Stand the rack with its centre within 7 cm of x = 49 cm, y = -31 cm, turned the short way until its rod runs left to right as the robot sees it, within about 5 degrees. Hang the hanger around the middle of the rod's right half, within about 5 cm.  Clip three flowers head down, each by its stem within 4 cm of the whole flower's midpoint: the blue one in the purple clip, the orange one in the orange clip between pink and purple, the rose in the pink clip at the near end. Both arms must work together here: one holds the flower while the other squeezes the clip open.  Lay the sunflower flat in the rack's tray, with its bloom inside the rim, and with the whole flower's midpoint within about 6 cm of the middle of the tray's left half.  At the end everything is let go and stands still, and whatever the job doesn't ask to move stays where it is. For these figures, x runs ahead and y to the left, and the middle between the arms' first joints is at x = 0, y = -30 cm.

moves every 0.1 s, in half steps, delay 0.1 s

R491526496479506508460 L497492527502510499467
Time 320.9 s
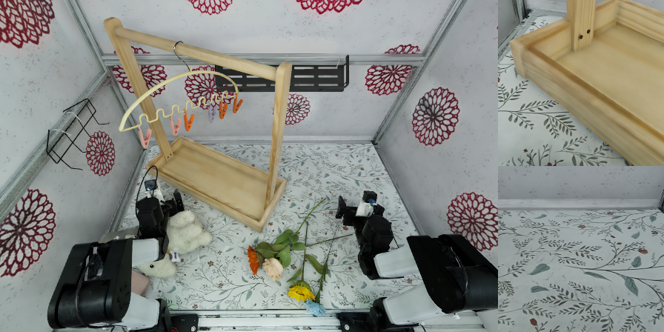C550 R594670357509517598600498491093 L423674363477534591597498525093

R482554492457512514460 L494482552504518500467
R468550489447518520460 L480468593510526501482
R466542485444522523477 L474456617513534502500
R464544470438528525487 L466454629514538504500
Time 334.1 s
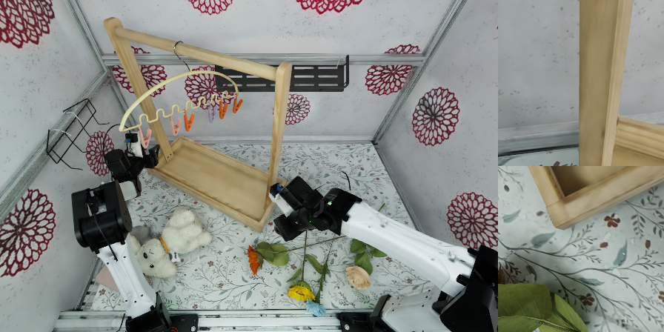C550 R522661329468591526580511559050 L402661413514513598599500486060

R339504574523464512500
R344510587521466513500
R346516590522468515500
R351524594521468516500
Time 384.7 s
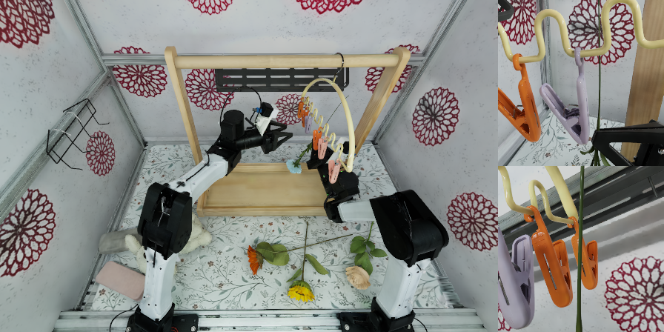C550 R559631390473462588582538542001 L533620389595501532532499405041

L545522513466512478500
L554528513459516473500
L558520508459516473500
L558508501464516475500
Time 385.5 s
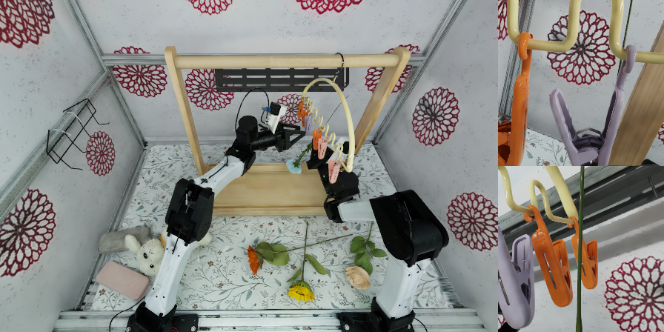C550 R559631390473462588582538542001 L547624394597489523519473406041

L538498506488500500500
L523502512486498504500
L511496515486496504500
L507484517489496504500
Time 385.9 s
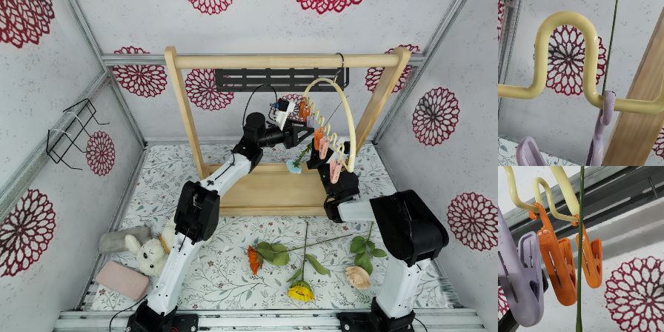C550 R559631390473462588582538542001 L552621394597488520516472405041

L506480515490496503500
L506478515490496503500
L506496510489496504500
L506516510487496505500
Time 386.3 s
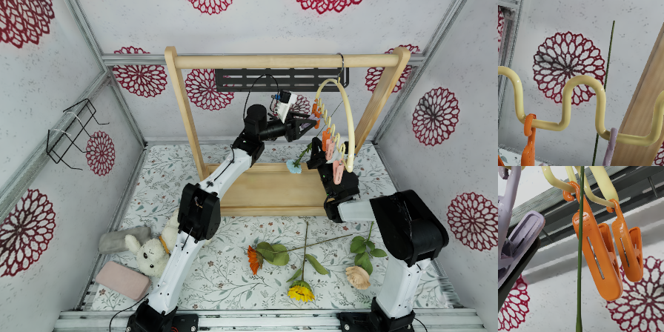C550 R559631390473462588582538542001 L552613395597487520516474405041

L506528510485496506500
L506528510487496505500
L505524509490496503500
L505520509490496503500
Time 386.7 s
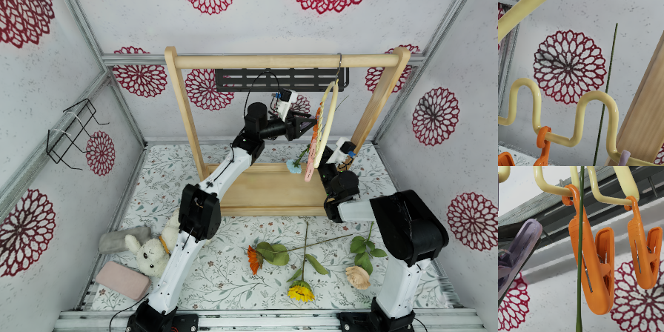C550 R559631390473462588582538542001 L552615396597489521517471406041

L504516507492496502500
L503516505494498501500
L502512503
L502512503
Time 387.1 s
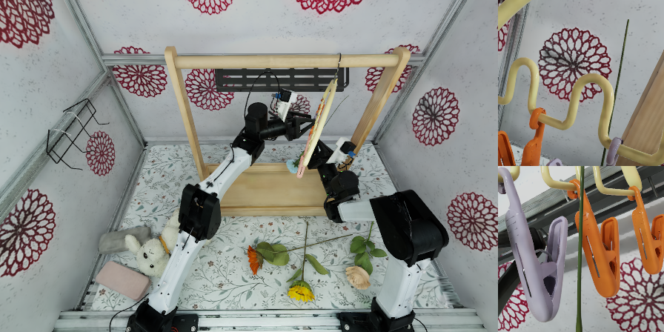C550 R559631390473462588582538542001 L552616397597490523519470407041

L501508502
L501504502
hold
hold
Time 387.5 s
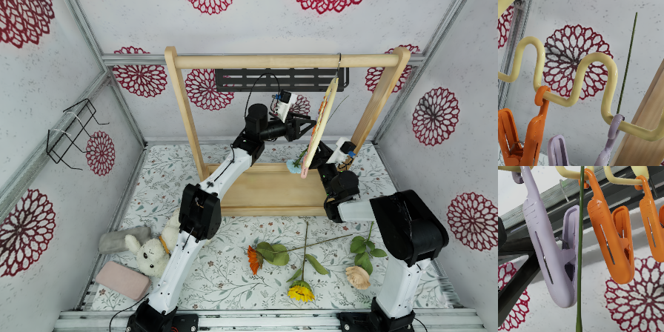C550 R559631390473462588582538542001 L552617397597491523519468407041

hold
L501494497
L499494498
L499494498
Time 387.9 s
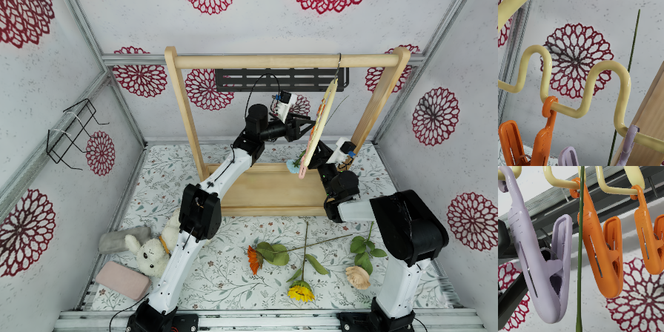C550 R559631390473462588582538542001 L553617397597491523519468407041

L499494498
L501494497
L499494498
L499494498
L499496498
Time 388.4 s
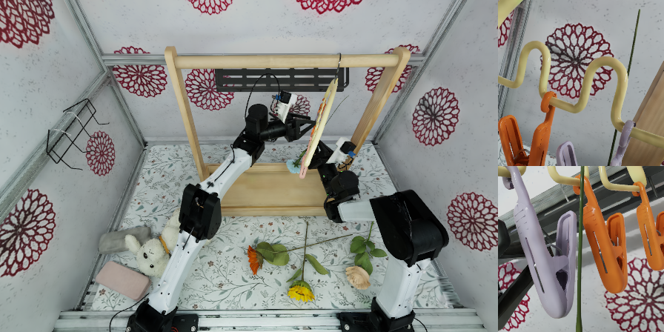C550 R559631390473462588582538542001 L553617397597491523519468407041

L501496497
L501496497
L499496498
L499496498
L476494491
L458492483502504499500
